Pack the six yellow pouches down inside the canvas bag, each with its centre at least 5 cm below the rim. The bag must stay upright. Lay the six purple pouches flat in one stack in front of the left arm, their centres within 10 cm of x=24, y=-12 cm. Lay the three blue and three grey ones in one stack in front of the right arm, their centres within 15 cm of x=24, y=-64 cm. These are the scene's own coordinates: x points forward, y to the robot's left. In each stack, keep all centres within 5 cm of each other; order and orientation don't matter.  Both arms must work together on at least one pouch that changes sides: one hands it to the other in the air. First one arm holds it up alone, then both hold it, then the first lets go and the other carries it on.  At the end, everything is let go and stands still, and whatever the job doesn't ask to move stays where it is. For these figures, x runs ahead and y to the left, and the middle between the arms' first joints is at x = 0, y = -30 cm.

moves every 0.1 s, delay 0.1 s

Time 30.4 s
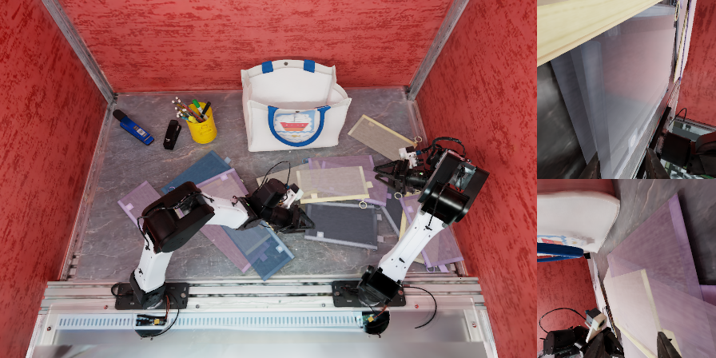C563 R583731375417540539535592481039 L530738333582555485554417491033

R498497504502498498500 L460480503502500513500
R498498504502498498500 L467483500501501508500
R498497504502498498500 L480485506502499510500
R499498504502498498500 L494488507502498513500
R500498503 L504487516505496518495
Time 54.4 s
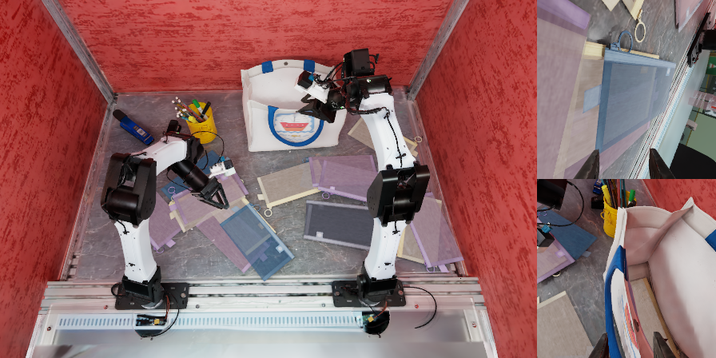C563 R522682400429563531524480595030 L466730347563562452550421463037

R498509448499491489500
R498504458500493491500
R498503459501493491495
R499507457500493490495
R498512450499492489500
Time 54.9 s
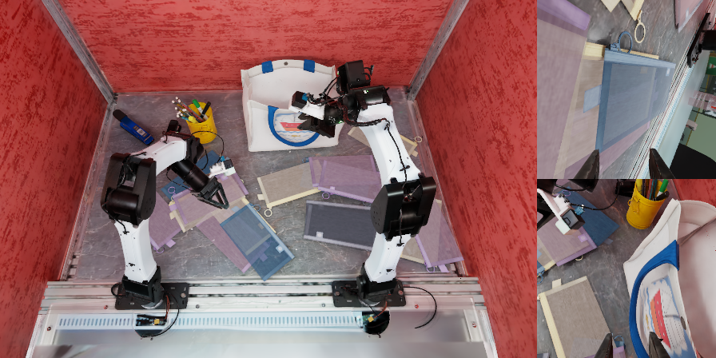C563 R521686387433570525513479597024 L466730347563562452550421463037

R499506460500493491500
R499506460500493491495
R500509459500493490495
R498515450499492489500
R499510460499494491500
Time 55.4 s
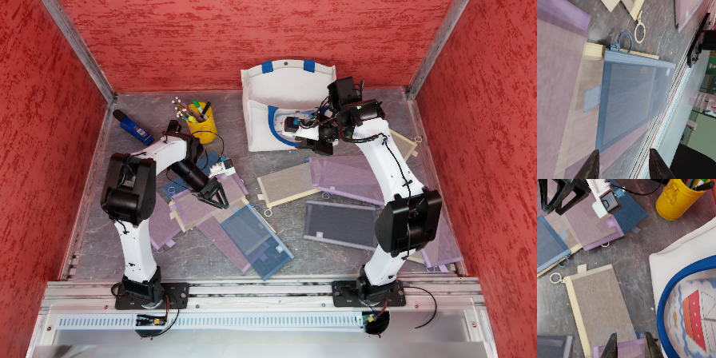C563 R518692372440578518500478597020 L466730347563562452550421463037

R500509461499494491495
R500511461500494490495
R498518453499493488500
R500511463499494491500
R501510466500495491500
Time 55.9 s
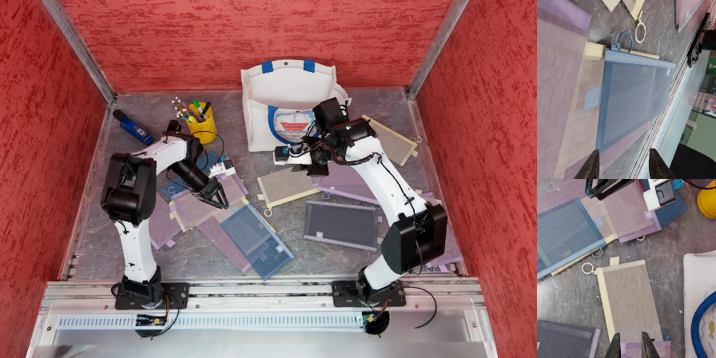C563 R514697357448585511486478597015 L466730347563562452550421464037

R501513464500495490500
R500520456499494488500
R500512465500495491500
R501512468500496491493
R501515468500497491493
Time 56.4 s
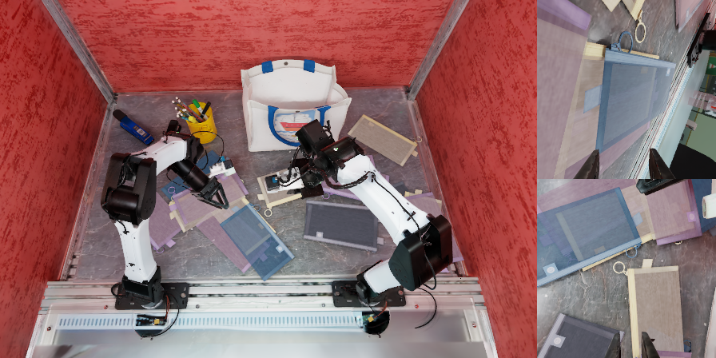C563 R512703346456590507474480594011 L466730347563562452550421464037

R500520460499496489500
R501514468499497491500
R502513471500498491500
R501516470500498491500
R501522462500496489500
